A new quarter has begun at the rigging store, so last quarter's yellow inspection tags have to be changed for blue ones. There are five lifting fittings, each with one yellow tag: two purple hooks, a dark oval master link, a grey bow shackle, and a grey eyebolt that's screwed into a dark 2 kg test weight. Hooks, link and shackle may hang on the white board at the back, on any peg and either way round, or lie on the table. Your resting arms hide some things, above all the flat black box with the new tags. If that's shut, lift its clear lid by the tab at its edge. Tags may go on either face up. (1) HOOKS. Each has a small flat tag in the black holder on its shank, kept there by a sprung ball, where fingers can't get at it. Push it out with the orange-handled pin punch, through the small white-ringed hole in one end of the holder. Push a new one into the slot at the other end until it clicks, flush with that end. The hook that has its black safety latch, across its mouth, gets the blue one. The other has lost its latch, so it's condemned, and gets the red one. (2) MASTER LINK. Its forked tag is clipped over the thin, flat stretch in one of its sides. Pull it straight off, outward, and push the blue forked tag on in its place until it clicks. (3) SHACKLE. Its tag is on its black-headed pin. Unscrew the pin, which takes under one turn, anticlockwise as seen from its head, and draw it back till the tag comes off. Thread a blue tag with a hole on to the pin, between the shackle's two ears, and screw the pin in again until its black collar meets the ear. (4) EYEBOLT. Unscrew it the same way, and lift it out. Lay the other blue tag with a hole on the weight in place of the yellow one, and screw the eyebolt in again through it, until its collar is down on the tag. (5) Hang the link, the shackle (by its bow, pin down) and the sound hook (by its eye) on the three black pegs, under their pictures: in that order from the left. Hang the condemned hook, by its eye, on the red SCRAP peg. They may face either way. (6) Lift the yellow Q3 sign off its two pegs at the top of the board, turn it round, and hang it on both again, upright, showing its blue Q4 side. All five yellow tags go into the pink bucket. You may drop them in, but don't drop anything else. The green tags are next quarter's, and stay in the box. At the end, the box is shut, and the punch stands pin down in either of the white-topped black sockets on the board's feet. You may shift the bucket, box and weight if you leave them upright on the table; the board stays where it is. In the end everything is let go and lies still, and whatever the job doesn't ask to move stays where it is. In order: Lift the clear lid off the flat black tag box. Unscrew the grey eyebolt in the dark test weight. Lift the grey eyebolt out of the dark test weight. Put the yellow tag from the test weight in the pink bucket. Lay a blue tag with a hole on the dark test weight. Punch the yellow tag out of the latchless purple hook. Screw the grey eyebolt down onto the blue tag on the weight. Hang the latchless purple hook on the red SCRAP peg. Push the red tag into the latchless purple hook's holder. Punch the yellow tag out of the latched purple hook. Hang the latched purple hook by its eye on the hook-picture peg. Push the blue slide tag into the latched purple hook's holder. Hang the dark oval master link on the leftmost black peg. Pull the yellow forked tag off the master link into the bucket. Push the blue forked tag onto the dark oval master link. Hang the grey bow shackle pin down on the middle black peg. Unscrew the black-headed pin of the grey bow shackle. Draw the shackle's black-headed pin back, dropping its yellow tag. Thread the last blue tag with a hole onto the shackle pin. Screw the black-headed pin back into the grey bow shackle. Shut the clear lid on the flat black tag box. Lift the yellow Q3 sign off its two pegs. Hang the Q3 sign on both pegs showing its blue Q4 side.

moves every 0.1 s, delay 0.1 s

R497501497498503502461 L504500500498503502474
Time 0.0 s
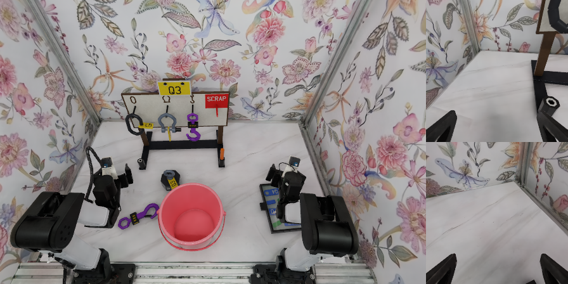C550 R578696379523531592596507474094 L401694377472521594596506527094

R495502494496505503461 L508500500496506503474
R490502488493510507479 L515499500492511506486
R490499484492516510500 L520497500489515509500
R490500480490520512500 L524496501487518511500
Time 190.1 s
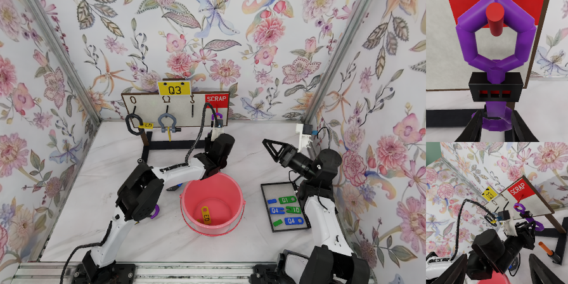C550 R545638367427494568545570554069 L505679410495523597600505504035

L504473478503500496500
L504473479503500495500
L502474481503499495500
L501473483504499495500
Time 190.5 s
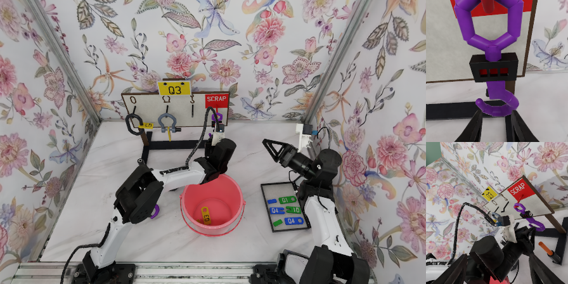C550 R545638367427494568545570554069 L506678405497523597600506502035

L501474483503499495500
L501474483503499495500
L501473483504499494500
L501474485504498494500
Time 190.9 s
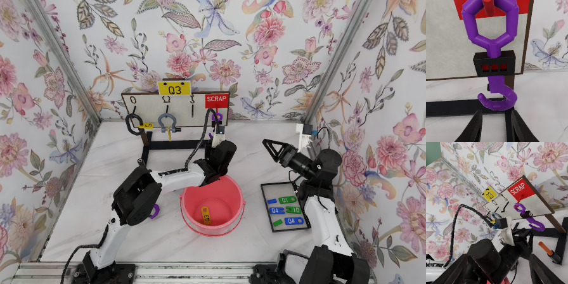C550 R545638367427494568545570554069 L506678402497523597600506502035

L501476488503498494500
L501475491504498494500
L501475493503499494500
L501475493503499494500
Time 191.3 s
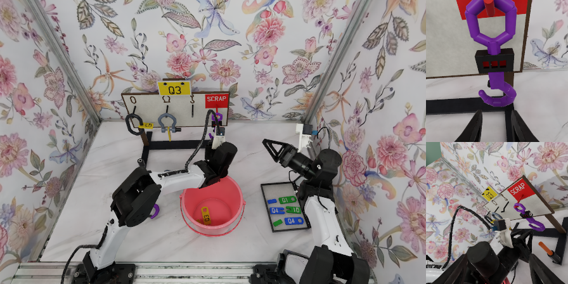C550 R545638367427494568545570554069 L506678401496523597600506502035

L501476493503499494500
L501478493503499495500
L501485495502499497500
L500495498
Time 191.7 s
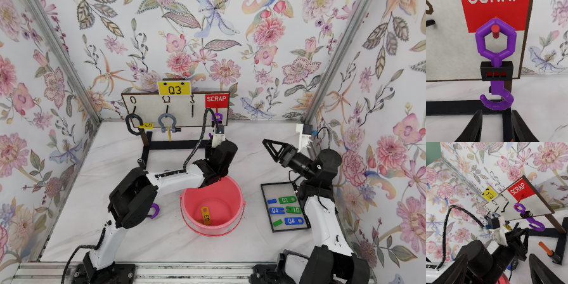C550 R545638367427494568545570554069 L507671399497520598600501503035

L500502501
L500504501
L500503501
L501503502
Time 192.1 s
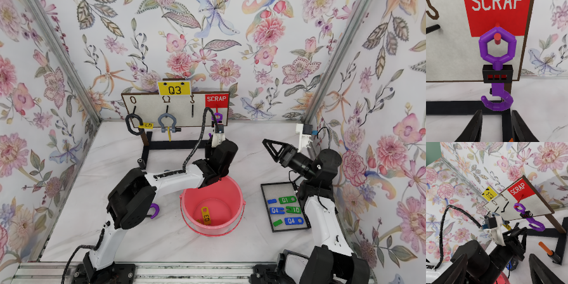C550 R545638367427494568545570554069 L507671399496520598600501504035

L501502502
L501502501
L501502501
L501503501
L501503501
L501503501
L501503501
L501503500
L501503500
L501503500
L501503500
L501503501
L501503501
L500503500
L501501500
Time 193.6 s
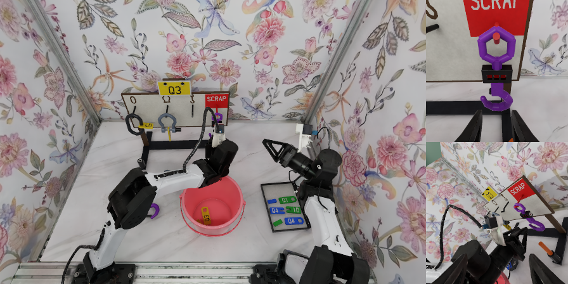C550 R545638367427494568545570554069 L507671399496520598600501504035

hold
hold
R499507503498501498471 L491499497498502501500
R497514506495503496471 L482498494495504503500
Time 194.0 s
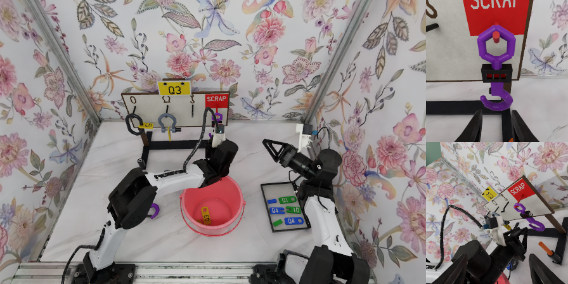C550 R545638367427494568546570555057 L507671399496520598600501504035

R496523510492507492484 L470497485491507506500
R494528513489510489500 L460488480488509507500
R497525513490510489500 L461478483490509504500
R498526513488512487500 L462478481489510504500
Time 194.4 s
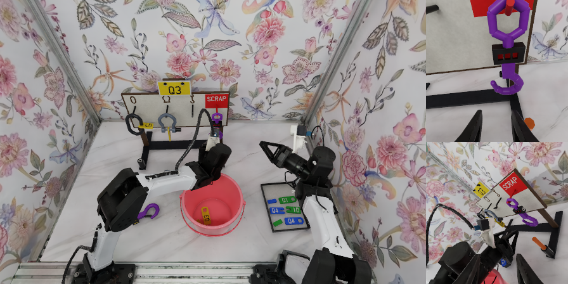C550 R543644370430505572553570547041 L498673394501531595600508496035

R498529512486513486500 L462490478486512507500
R498524509488511488500 L468502479486511509500
R498523508487512487500 L467506476485512510500
R497523508486514485500 L465507473484513511500
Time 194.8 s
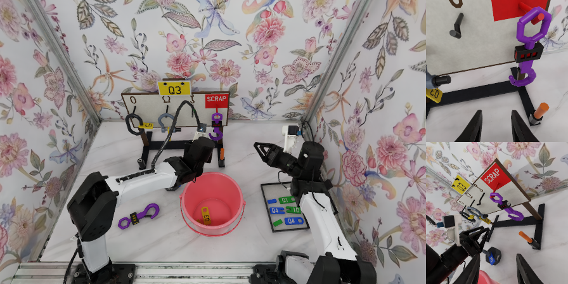C550 R541650373440520577565568533041 L489669390508541591598511487035

R497517506489511487500 L470507476486511509500
R497517506488512486500 L468504474486512509500
R498521507485514485500 L467507471484513509500
R498517506488512488500 L472509474486511509500
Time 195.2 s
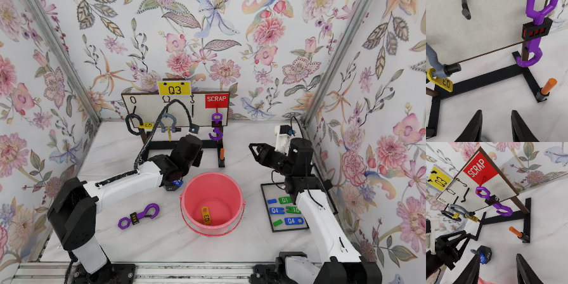C550 R537653374450535579575562520041 L480671383513554583595516475035

R496520506486513486500 L471510472485512509500
R497523507484515485500 L470513468484513510500
R491523509482516483500 L464519462481515511500
R490524509481518482500 L461519460480516512500
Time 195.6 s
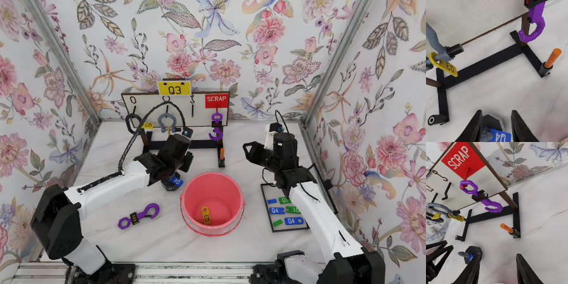C550 R531656376462549578584553508041 L472674376516566573591520463035

R492528509481520482500 L463521458480516512500
R493530509481521481500 L465524457479517512500
R501525505485517485500 L474520464484513509500
R500526507486516485500 L474521464484513509500
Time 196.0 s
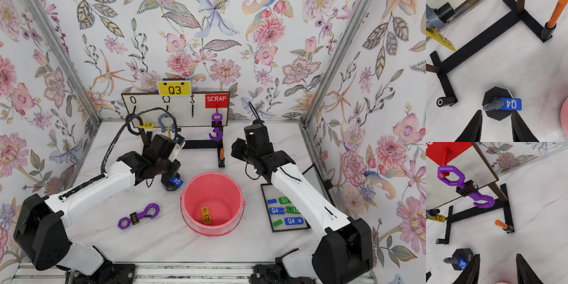C550 R524662380480566573591539490041 L461679367517580558583521448035

R497527508486517485500 L473521463483514509500
R496522509488514487500 L476517468486511507500
R491529509487513487500 L474518466486511507500
R493533510486514485500 L474520463485513507500
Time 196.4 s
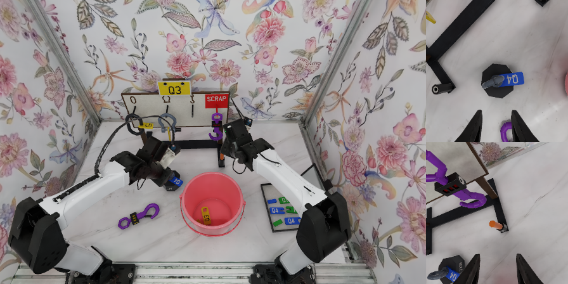C550 R519668384495574567593527477041 L455684361515588546576520438035

R493528511488513487500 L476518466486511506500
R491534510488512486500 L475518466486511506500
R494536509487513486500 L476519466486511506500
R492536513488513485500 L475520464486511507500
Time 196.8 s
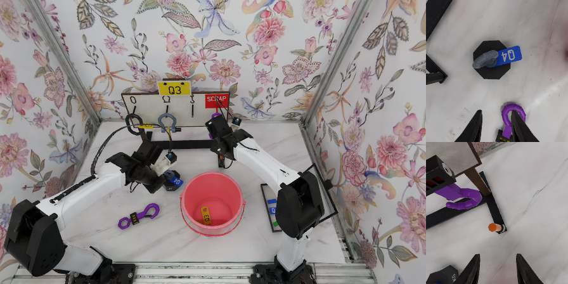C550 R514676390509580559592516465041 L448689354512593533568516429035

R494535511489511486500 L472522462485512507500
R498534505489510487500 L471524459484513507500
R503526500491508489500 L473521462485512506500
R506516497493506491500 L475519464486511506500
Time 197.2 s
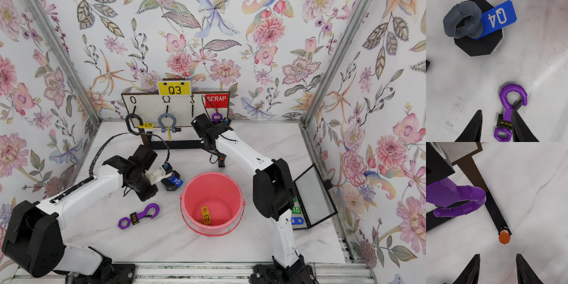C550 R508684396519583552590506457041 L440696346507598519560511421035

R509512493495504492500 L478516467488510505500
R509509492496503493500 L479515468488509504500
R508509493496502493500 L481513470489508503500
R507509494496502494500 L484510473491507502500
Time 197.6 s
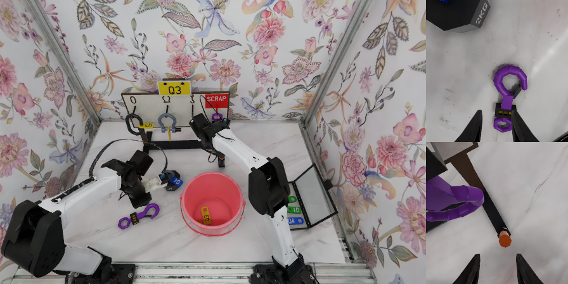C550 R509685396522584550589504455041 L435701341503599510553507415035

R507509494496502494500 L487508476492505502500
R505508495497502495500 L489507477493504501500
R504507497498501496500 L489505479493503501500
R502503498 L489506479493503501500
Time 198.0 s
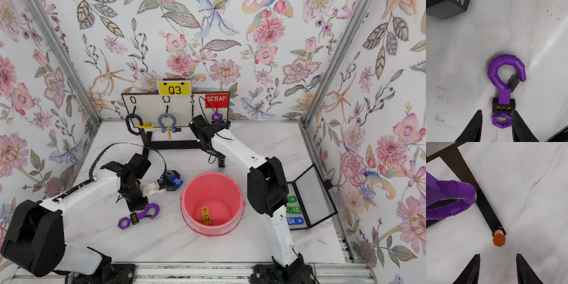C550 R510687394526584547589498454041 L433704338501600506549505413035

L489505480493503501500
L489506479493503501500
L490504480494502501500
L492503481494501501500
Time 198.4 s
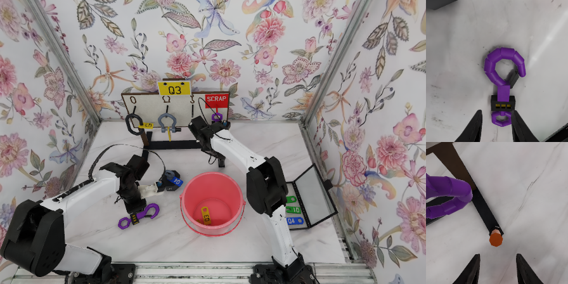C550 R511687394527584547589497454041 L431705336500600504547503412035

L494501483495501500500
L494501484495500500500
L494501484495500500500
L494501484495500500500
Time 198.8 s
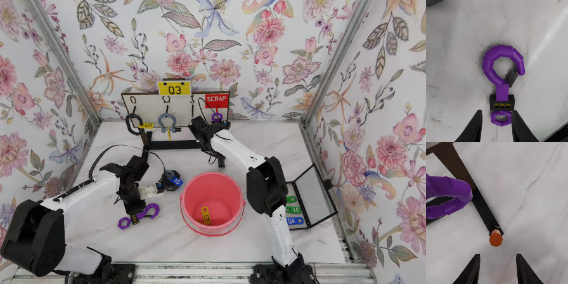C550 R511687394527584547589497454041 L430705336500600503546503411035

L496500486496500500500
L498499491
L500500495
L500500498
